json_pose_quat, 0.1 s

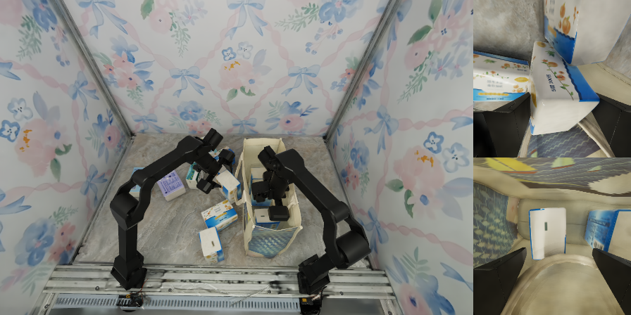R 221 -175 174, -8 7 -99, 100 6 -8, 86. L 338 0 158, 2 -48 -88, 79 -53 31, 62. Camera -126 -51 867, 63 1 -77, 3 -100 1
{"right": {"position": [0.221, -0.175, 0.174], "rotation": [0.054, -0.685, -0.727, 0.002], "gripper": 0.086}, "left": {"position": [0.338, 0.000, 0.158], "rotation": [0.226, 0.869, 0.429, -0.098], "gripper": 0.062}}

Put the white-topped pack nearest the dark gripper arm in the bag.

{"right": {"position": [0.229, -0.172, 0.203], "rotation": [0.048, -0.685, -0.726, -0.036]}, "left": {"position": [0.316, 0.012, 0.188], "rotation": [0.263, 0.891, 0.363, -0.068], "gripper": 0.021}}
